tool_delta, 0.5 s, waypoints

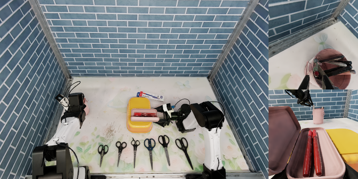R 141 820 474, -100 2 4, 4 2 100, 74. L -345 739 482, -50 59 63, 60 -29 75, 19. Camera 887, 1 77 64, 100 -2 0

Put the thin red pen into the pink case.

R500500500500500500496 L492503519498497502498
